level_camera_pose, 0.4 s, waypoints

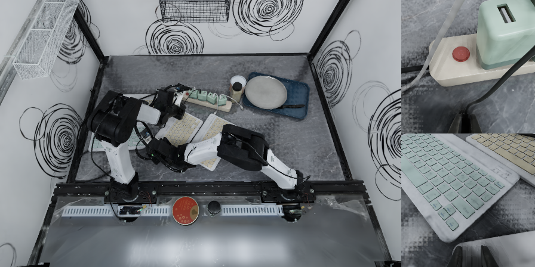R -220 835 368, -63 57 53, 65 1 76, 21. L -99 839 574, 35 68 64, 88 0 -48, 8. Camera 854, -1 89 45, 100 1 0
R445709342437557553565501576021 L475710394535568564588500452008

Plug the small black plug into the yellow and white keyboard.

R449714342443563553566497575022 L474710393534569563588499453000
